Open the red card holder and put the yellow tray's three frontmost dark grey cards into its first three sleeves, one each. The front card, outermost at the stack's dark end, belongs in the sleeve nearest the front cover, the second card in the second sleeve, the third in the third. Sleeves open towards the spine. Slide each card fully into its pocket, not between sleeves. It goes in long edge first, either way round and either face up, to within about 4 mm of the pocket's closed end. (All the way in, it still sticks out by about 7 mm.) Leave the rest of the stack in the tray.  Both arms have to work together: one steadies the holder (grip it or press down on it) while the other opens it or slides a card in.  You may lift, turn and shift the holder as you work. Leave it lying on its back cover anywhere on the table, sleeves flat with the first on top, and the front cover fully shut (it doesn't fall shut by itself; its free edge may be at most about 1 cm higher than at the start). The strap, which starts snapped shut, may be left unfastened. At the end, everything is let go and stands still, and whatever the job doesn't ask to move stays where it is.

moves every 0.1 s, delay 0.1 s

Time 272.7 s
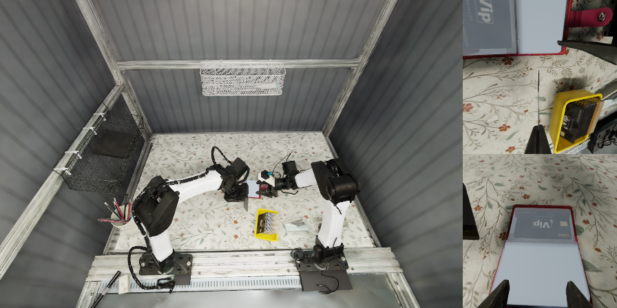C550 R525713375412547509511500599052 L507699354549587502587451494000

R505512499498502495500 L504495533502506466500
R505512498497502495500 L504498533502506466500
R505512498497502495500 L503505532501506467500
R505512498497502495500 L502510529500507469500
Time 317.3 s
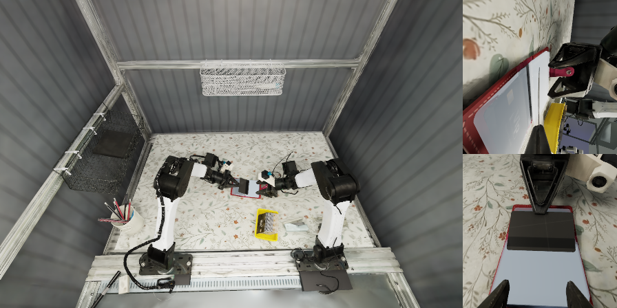C550 R525713375412547509511500599052 L504711377592536484535407495000

R505512498498502495500
R505512499498502495500
R505512499498502495500
R505512498497502495500 L500498500
R505512498497502495500 L500498500
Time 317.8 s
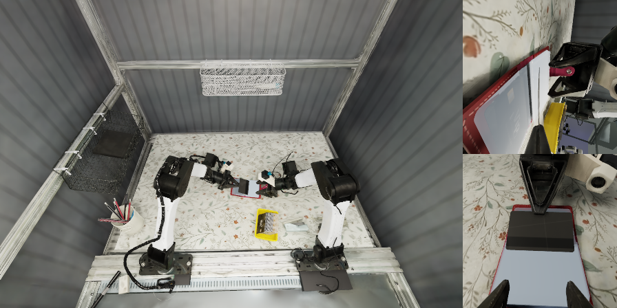C550 R525713375412547509511500599052 L504711377592536484535407495000

R505512498497502495500 L500498501
R505512499498502495500 L500498501
R505512499498502495500 L500498501
R505512499498502495500 L500498501
R505512498498502495500 L500498501
R505512498497502495500 L500498501
R505512498497502495500 L500498501
R505512498497502495500 L500498501
R505512499498502495500 L500498501
R505512499498502495500 L500498501
R505512499498502495500 L500498501
R505512498498502495500 L500498501
R505512498497502495500 L500498501
R505512498497502495500 L500498501
R505512498497502495500 L500498501
R505512499498502495500
R505512499498502495500
R505512499498502495500
R505512499498502495500
R505512498497502495500 L500498501
R505512498497502495500 L500499502
R505512498497502495500 L499499502
R505512499498502495500 L499499502
R505512499498502495500 L499499502
R505512499498502495500 L499499502
R505512498498502495500 L499499502
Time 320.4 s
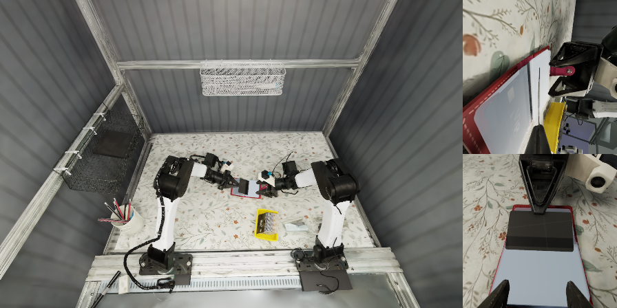C550 R525713375412547509511500599052 L504711377592536484536407495000

R505512498497502495500 L499499502
R505512498497502495500 L499499502
R505512498497502495500 L500499502
R505512499498502495500 L500499502
R505512499498502495500 L501498501
R505512499498502495500 L501497501
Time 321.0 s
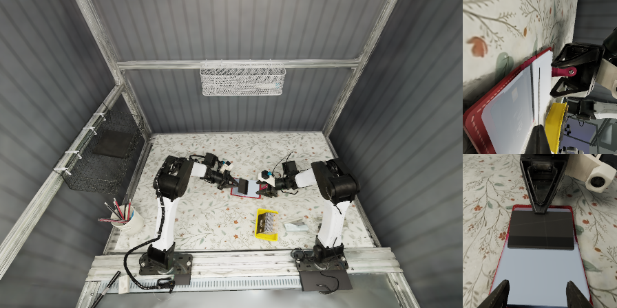C550 R525713375412547509511500599052 L503711377592537485537407495000

R505512498498502495500 L501497500
R505512498497502495500 L501497500
R505512498497502495500 L502497500
R505512498497502495500 L502497500
R505512499498502495500 L502497500
R505512499498502495500 L502497500
R505512499498502495500 L502497500
R505512498498502495500 L502497500
R505512498497502495500 L502497500
R505512498497502495500 L502497500
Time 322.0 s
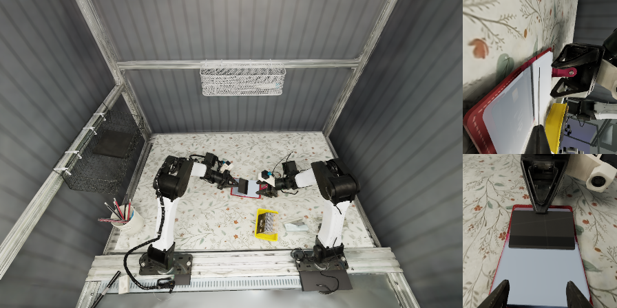C550 R525713375412547509511500599052 L503711378591537485537407494000

R505512498497502495500 L501498499
R505512499498502495500 L501498499
R505512499498502495500 L501498499
R505512499498502495500 L501498499
R505512499498502495500 L501499499
R505512498497502495500 L501499498
R505512498497502495500 L502499498
R505512498497502495500 L503499498498501498500
R505512499498502495500 L504499498
R505512499498502495500 L504499497
R505512499498502495500 L504500496
R505512498498502495500 L505501496
R505512498498502495500 L504501496
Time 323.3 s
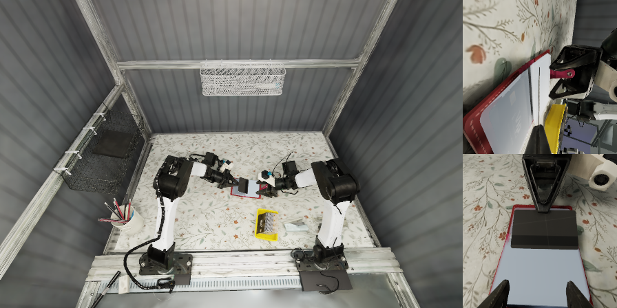C550 R525713375412547509511500599052 L503710378592537486537407494000

R505512498497502495500 L504502496
R505512498497502495500 L503502496
R505512498497502495500 L503502496
R505512498498502495500 L503503495
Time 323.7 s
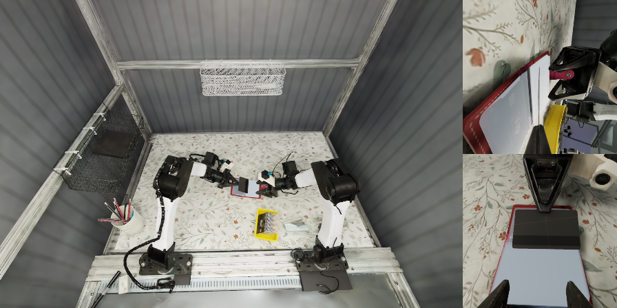C550 R525713375412547509511500599052 L503710379592537486537407494000

R505512499498502495500 L503502495
R505512499498502495500 L503502495
R505512498497502495500 L503503495
R505512498497502495500 L503503495
R505512498497502495500 L503503495
R505512499498502495500 L503503495
R505512499498502495500 L503503495
R505512499498502495500 L502503495
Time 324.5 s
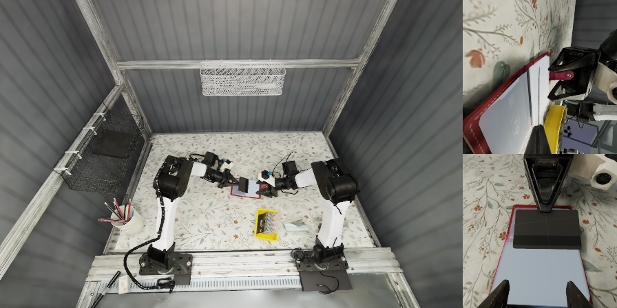C550 R525713375412547509511500599052 L504710379592536486536407494000

R505512498498502495500 L502503495
R505512498498502495500 L501504495
R505512498497502495500 L501505496
R505512498497502495500 L501505496
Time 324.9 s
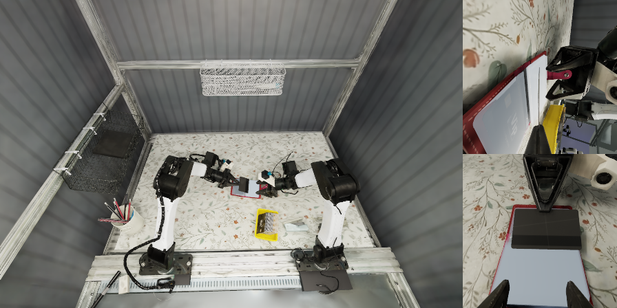C550 R525713375412547509511500599052 L504709379592535485535406494000

R505512498497502495500 L501505496
R505512498498502495500 L501505496
R505512499498502495500 L500505496
R505512499498502495500 L500505496
R505512498497502495500 L500505496
R505512498497502495500 L500505496
R505512498497502495500 L500505496
R505512499498502495500 L500505496
R505512499498502495500 L500505496
R505512499498502495500 L500505497
R505512498498502495500 L500505497
R505512498497502495500 L500504498
R505512498497502495500 L500503498
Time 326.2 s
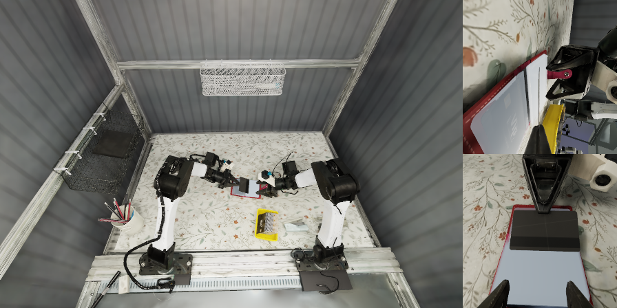C550 R525713375412547509511500599052 L504710378592535485535406495000

R505512498497502495500 L499503498
R505512499498502495500 L498503498
R505512499498502495500 L497503498
R505512499498502495500 L495503498
R505512498498502495500 L494503498
R505512498497502495500 L494503498
R505512498497502495500 L495503498
R505512498497502495500 L496503498
R505512499498502495500 L497503498
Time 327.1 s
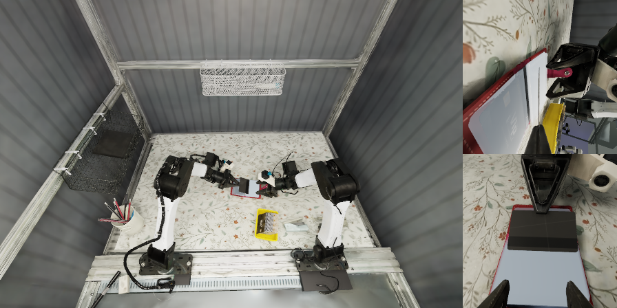C550 R525713375412547509511500599052 L504710378592535484535406494000

R505512499498502495500 L497503499
R505512499498502495500 L497503499
R505512498498502495500 L496503499
R505512498497502495500 L496503499
R505512498497502495500 L497503499
R505512498497502495500 L497503499
R505512499498502495500 L497503499
R505512499498502495500 L496503499
R505512499498502495500 L496503499
R505512498498502495500 L497503499
R505512498497502495500 L497503499
R505512498497502495500 L497502499
R505512498497502495500 L497502499
R505512499498502495500 L497503499
R505512499498502495500 L497502499
R505512499498502495500 L497502499
R505512498498502495500 L497502499
R505512498498502495500 L497502499
R505512498497502495500 L497502499
R505512498497502495500 L497502500
R505512498497502495500 L497502500
R505512498498502495500 L498501501
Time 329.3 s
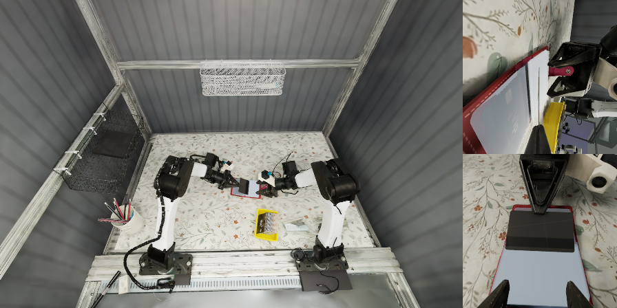C550 R525713375412547509511500599052 L504710377592535484535406495000

R505512499498502495500 L498501501
R505512499498502495500 L498501501
R505512498497502495500 L498501501
R505512498497502495500 L498501502
R505512498497502495500 L498500502
R505512499498502495500 L498500502
R505512499498502495500 L498501502
R505512499498502495500 L499501502
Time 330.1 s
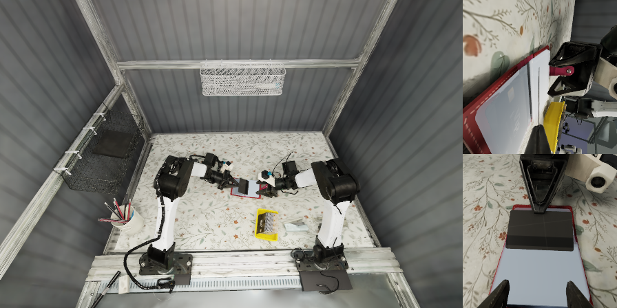C550 R525713375412547509511500599052 L503711377592536484535407495000

R505512498498502495500 L499502502
R505512498497502495500 L500502502
R505512498497502495500 L500502502
R505512498497502495500 L500502502
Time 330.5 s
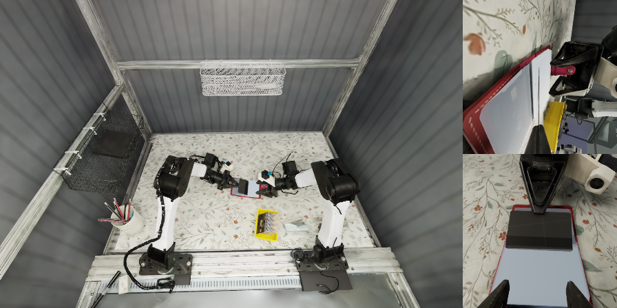C550 R525713375412547509511500599052 L503711377592535483535406496000

R505512499498502495500 L500502503
R505512499498502495500 L500502503
R505512499498502495500 L500501503
R505512498498502495500 L500501503
R505512498497502495500 L500501503
R505512498497502495500 L500501503
R505512498497502495500 L500501503
R505512499498502495500 L500501503
R505512499498502495500 L500501503
R505512499498502495500 L500501503
R505512498498502495500 L500501503
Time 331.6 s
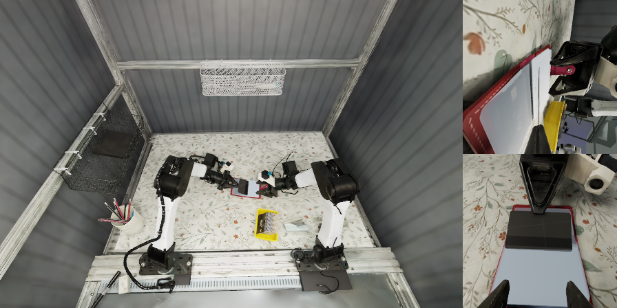C550 R525713375412547509511500599052 L503711377592535483535406496000

R505512498498502495500 L500501502
R505512498497502495500 L500501502
R505512498497502495500 L500501502
R505512498497502495500 L500501502
R505512498498502495500 L500501502
R505512499498502495500
R505512499498502495500
R505512498497502495500
R505512498497502495500
R505512498497502495500 L501501501
R505512499498502495500 L502501501
R505512499498502495500 L502501501
R505512499498502495500 L503502501
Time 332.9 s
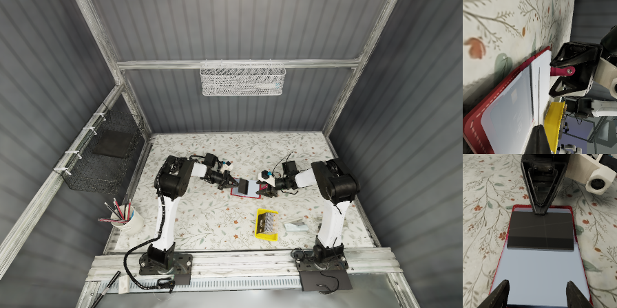C550 R525713375412547509511500599052 L503711377592535484534406495000

R505512498498502495500 L504502501
R505512498497502495500 L504502500
R505512498497502495500 L503502499
R505512498497502495500 L502502499
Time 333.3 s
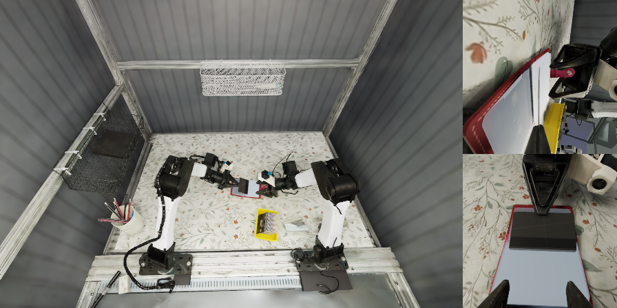C550 R525713375412547509511500599052 L503711378592535484534406495000

R505512499498502495500 L502502499
R505512499498502495500 L502502499
R505512498498502495500 L502502499
R505512498498502495500 L502502499
R505512498497502495500 L502502499
R505512498497502495500 L502502499
R505512498497502495500 L501502499
R505512498498502495500 L501502499
R505512499498502495500 L501502499
R505512499498502495500 L501502499
R505512498497502495500 L501502499
R505512498497502495500 L501502499
R505512498497502495500 L501502499
R505512499498502495500
R505512499498502495500 L501502499
R505512499498502495500 L501502499
R505512498498502495500 L501502499
R505512498497502495500 L501502499
R505512498497502495500 L501502499
R505512498497502495500
R505512499498502495500
R505512499498502495500
R505512499498502495500 L500503499501500503500
R505512498498502495500 L500505499501500505500
R505512498498502495500 L500506499501500507500
R505512498497502495500 L500507499501500509500
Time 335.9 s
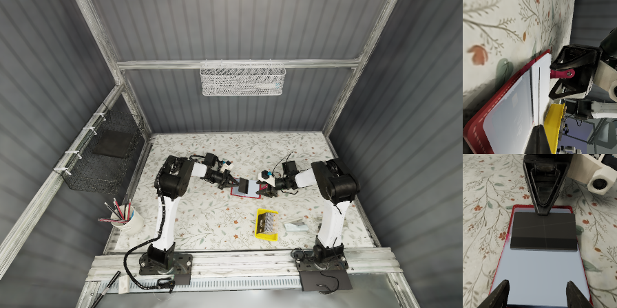C550 R525713375412547509511500599052 L504711378592535484535407496000

R505512498497502495500 L501507498502500510500
R505512498497502495500 L501508498502500511500
R505512498498502495500 L501509498502500511500
R505512499498502495500 L500509498502499512500
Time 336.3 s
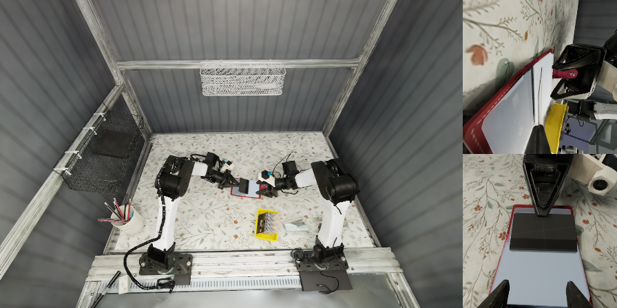C550 R525713375412547509511500599052 L504712378591538483538408495000

R505512498498502495500 L500510498502499512500
R505512498497502495500 L501511498503499513500
R505512498497502495500 L500510498502499511500
R505512498497502495500 L500509498502499510500
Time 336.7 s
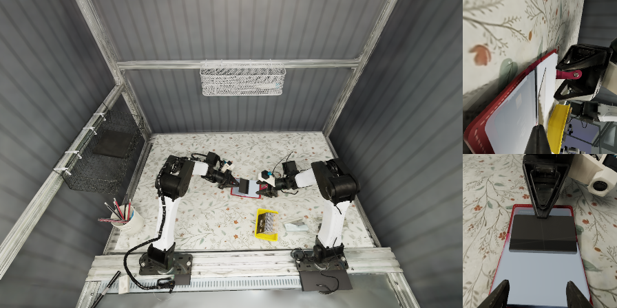C550 R525713375412547509511500599052 L504713378589542484542409495001

R505512498498502495500 L500507498502499509500
R504512499498502495500 L500507498502499509500
R504512498498502495500 L500507498502499508500
R505512498497502495500 L500506498502499508500
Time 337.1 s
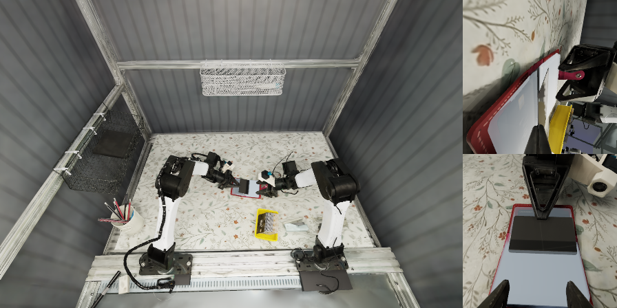C550 R525713375412547509511500599052 L504713378589543484542410495001

R505512498497502495500 L500506498502500508500
R505512498497502495500 L500506499502499508500
R504512498498502495500 L500506498502499508506
R504512498498502495500 L500505498502499509506
R505512498498502495500 L501504499502500508505
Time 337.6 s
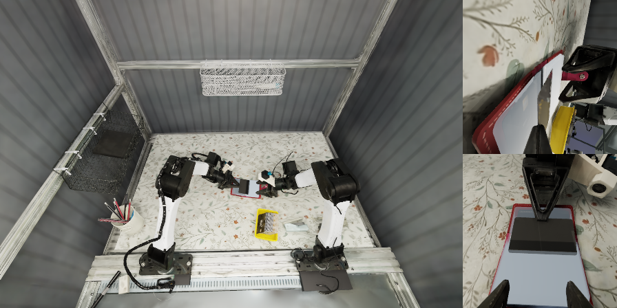C550 R525713375412547509511500599052 L505715378587548485547412493002

R505512498497502495500 L499497499500500504500
R505512498497502495500 L499498498500500504500
R505512498497502495500 L500498497500500504500
R504512498498502495500 L501498497500500505500
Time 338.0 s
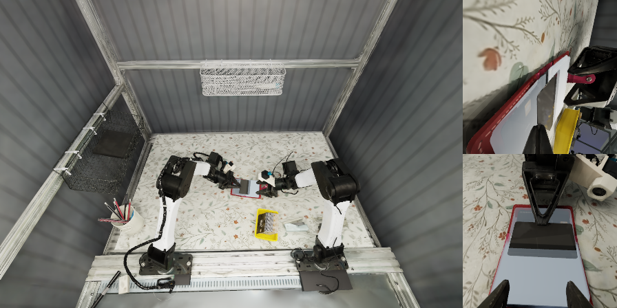C550 R525713375412547509511500599052 L505715378586549485549413493002

R504512498498502495500 L501498497500500505500
R505512498498502495500 L501498497500500506500
R505512498497502495500 L502499497500500506500
R505512498497502495500 L501498496500500505500
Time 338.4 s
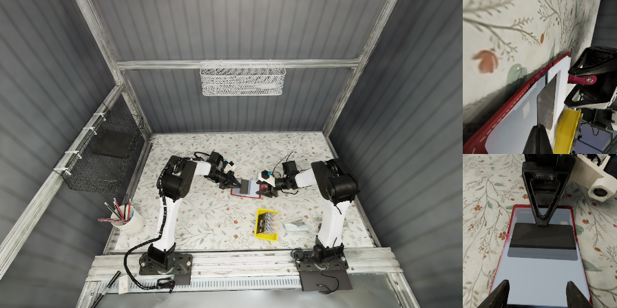C550 R525713375412547509511500599052 L506715378585551485550414493002

R505512498497502495500 L500498496500499504500
R504512498498502495500 L499498496500499504500
R504512498498502495500 L499498496500500503500
R505512498498502495500 L499498496
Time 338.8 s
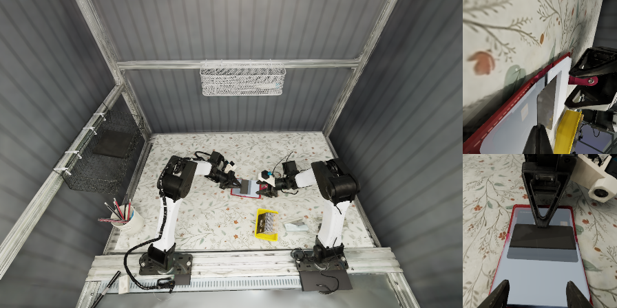C550 R525713375412547509511500599052 L506715378584552485551414493002

R505512498497502495500 L499498496
R505512498497502495500 L499498496500500503500
R505512498497502495500 L499498497500500503500
R504512498498502495500 L500498496500500503500
R504512498498502495500 L502498496500500503500
R505512498498502495500 L503497496500500503500
R505512498497502495500 L504497495500500503500
R504512498497502495500 L505497495500500503500
R504512498497502495500 L506497495
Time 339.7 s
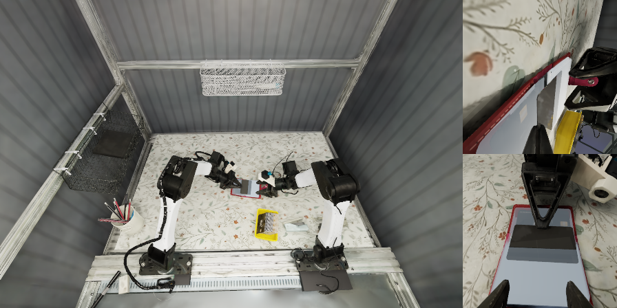C550 R525713375412547509511500599052 L507715378584552485552415493002

R504512498498502495500 L507497495
R505512498497502495500 L508497495
R505512498497502495500 L508497495
R504512498497502495500 L509497495
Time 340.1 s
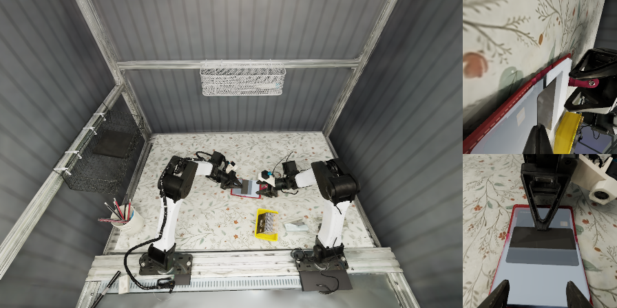C550 R525713375412547509511500599052 L508715378584553485552415494002

R504512498498502495500 L509497495
R504512499498502495500 L510496494
R504512498497502495500 L510496494
R505512498497502495500 L510496494
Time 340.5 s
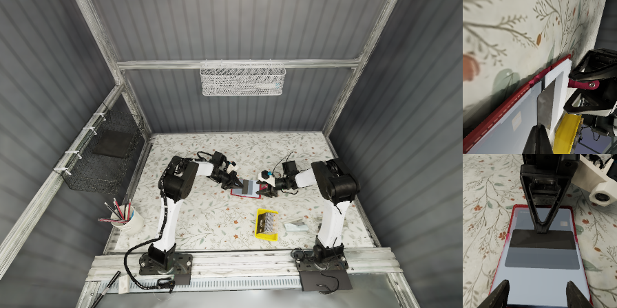C550 R525713375412547509511500599052 L509715377583553485553415494002

R505512498497502495500 L509496494
R504512498498502495500 L507496495
R504512498498502495500 L503495496
R504512498498502495500 L502495496
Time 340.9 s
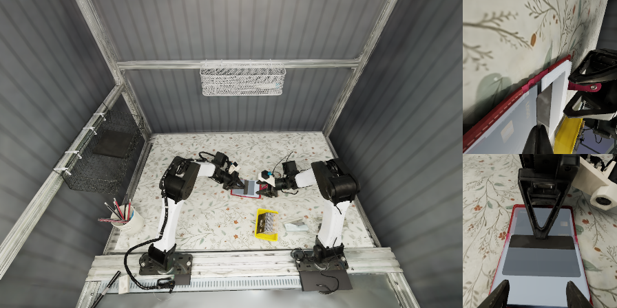C550 R525713375412547510511500599052 L510716377583554485554416493003

R504512498497502495500 L502495496
R505512498497502495500 L502495496
R505512498497502495500 L502495496
R504512498497502495500 L502495496
R504512498498502495500 L502495496
R504512498498502495500 L504495496
R505512498497502495500 L505495496
R505512498497502495500 L507494496
R504512498497502495500 L508494495
R504512498498502495500 L509494495
R504512498498502495500 L510494495
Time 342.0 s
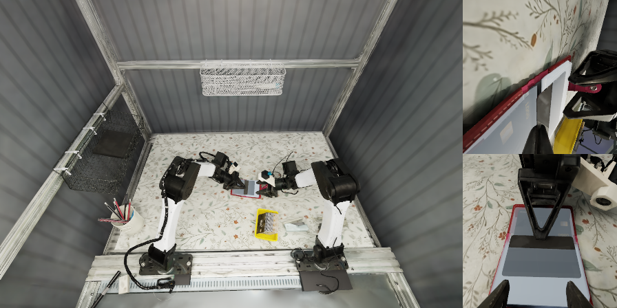C550 R525713375412547510511500599052 L511716377582555486555416494003

R504512498497502495500 L511494495
R505512498497502495500 L512493495
R504512498497502495500 L513493495
R504512498497502495500 L514493494
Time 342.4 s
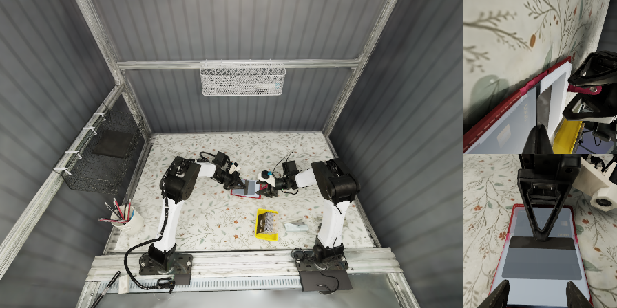C550 R525713375412547510511500599052 L511716377582555486555417495003

R504512498498502495500 L513493495502502498500
R504512498498502495500 L513493495502502498500
R504512498497502495500 L512493495502502498500
R504512498497502495500 L512493495502503498500
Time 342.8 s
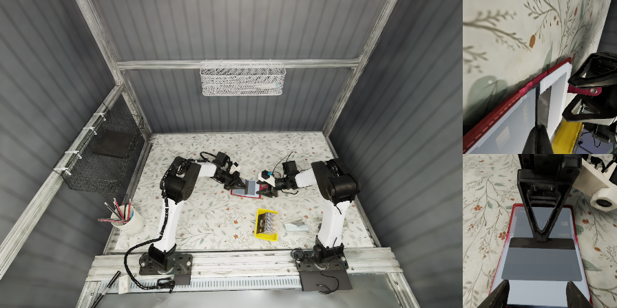C550 R525713375412547510511500599052 L512716377582556486556417496003

R504512498497502495500 L512493495503503498500
R504512498497502495500 L511493495503503498500
R504512498497502495500 L511493495502503498500
R504512498497502495500 L511493495502503498500
R504512498498502495500 L511492494502503498500
R504512498498502495500 L512491494502503498500
R504512498497502495500 L512490494502503498500
R504512498497502495500 L512489493502503498500
R504512498497502495500 L512488493502503497500
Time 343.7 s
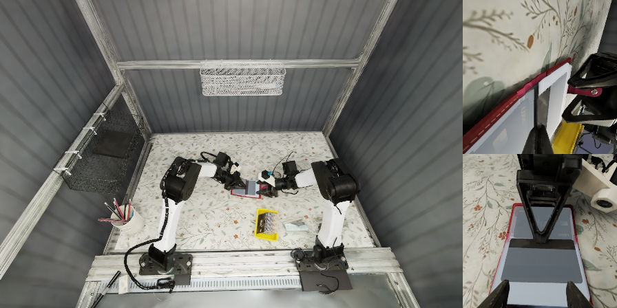C550 R525713375412547510511500599052 L512716377582556487556417495003

R504512498497502495500 L513487493502503497500
R504512498497502495500 L512487493502503497500
R504512498498502495500 L512487493502503497500
R504512498498502495500 L512487493502503496500
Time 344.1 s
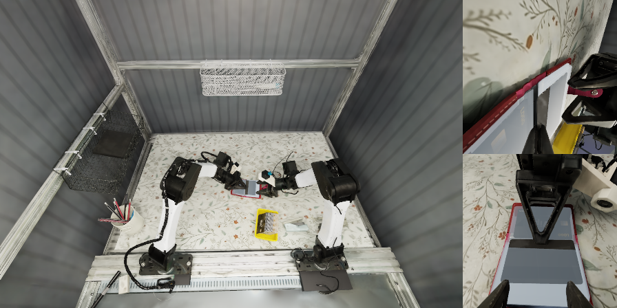C550 R525713375412547510511500599052 L513716377581557487557418495003

R504512498497502495500 L511487493501503496500
R504512498497502495500 L511487493501504496500
R504512498497502495500 L511487493502504496500
R504512498498502495500 L511487493502504496500
R504512498498502495500 L511487493501504496500
R504512498497502495500 L512486493501504496500
R504512498497502495500 L513485493501505496500
R504512498497502495500 L514484493501505496500
R504512498497502495500 L516483493501505496500
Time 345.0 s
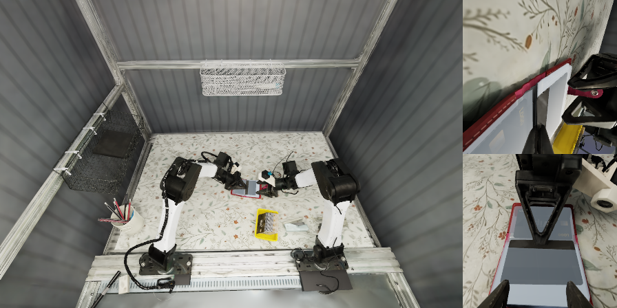C550 R525713375412547510511500599052 L513716377581558487558418496003

R504512498498502495500 L517482493502506495500
R504512498498502495500 L518481493502507495500
R504512497497502495500 L517481493502506495500
R503512497497502495500 L516482493501506494500
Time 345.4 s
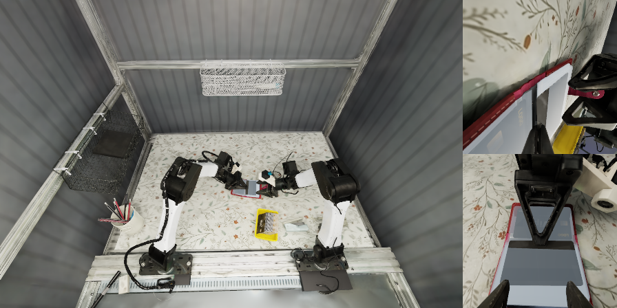C550 R526713375412547510511500599052 L513716377579560487559420495003

R503512497497502495500 L516482493501506493500
R503512497497502495500 L516482493501506493500
R504512498498502495500 L515482493501506493500
R504512498498502495500 L515482493501506492500
R503512497497502495500 L515482493501506492500
R503512497497502495500 L515482493501506492500
R503512497497502495500 L513485494501506492500
R503512498497502495500 L511487494501506492500
R503512497497502495500 L508491495501506492500
R503512497497502495500 L506493495501506493500
R504512497497502495500 L504496495501506493500
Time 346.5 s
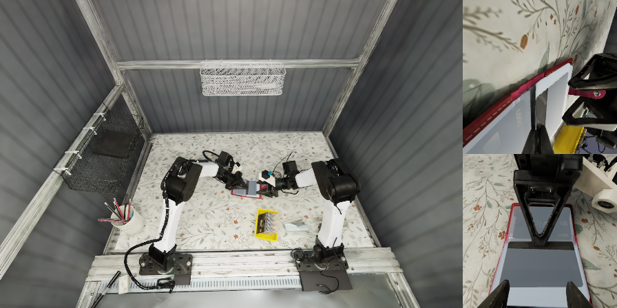C550 R526713375412547510511500599052 L513716377579560487560420494003

R504512498497502495500 L502499495500505493500
R503508498497502495500 L503499495499505493500
R502504499498502495500 L503499495499504493500
R501500500498503495500 L503498495499504493500
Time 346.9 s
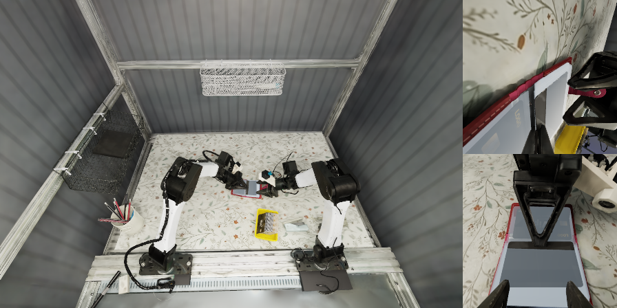C550 R526713375412547510511500599052 L514716377579560487559420492003

R501496501498503495500 L503498495499504493500
R503496501498503495500 L502498495498504493500
R505497502498503496500 L502499495498504494500
R505497502499502497500 L501499495498503495500
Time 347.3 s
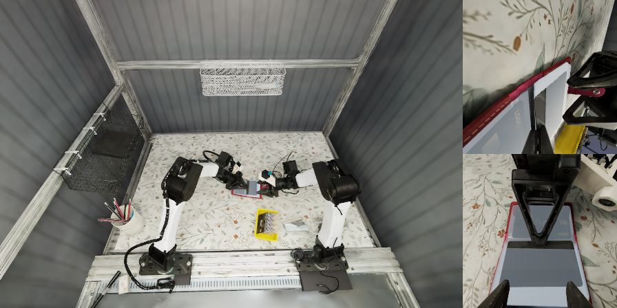C550 R526713375414549511512501599052 L514716377580558486558419491003

R505498501499502497500 L501498495498503495500
R504500500500501497500 L501498495498503495500
R504503500 L500499495498503495500
R505505500 L500499495498503495500
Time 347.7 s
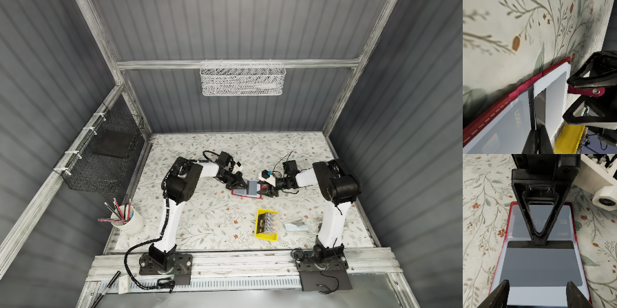C550 R526713375414549510512500599052 L514716377580558486558419491003

R505507500499502498500 L500499495498503495500
R506509500499502498500 L500499495498503495500
R507512499498502498500 L500499495498503495500
R507514499498502497500 L500499495497503496500
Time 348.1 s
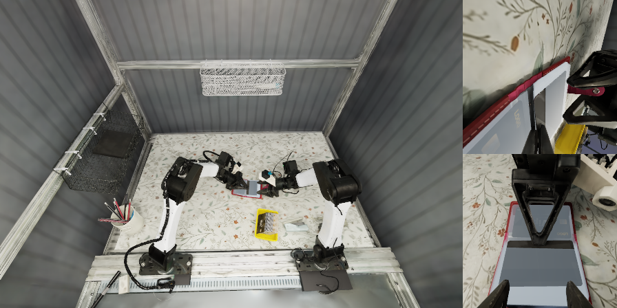C550 R527713375413549510512500599052 L514716376581558486557418490003

R507516499498502497500 L500499496497502496500
R506515498498502496500 L500499496497501498500
R506515498498502496500 L500499496497501498500
R506515498498503495500 L500499496
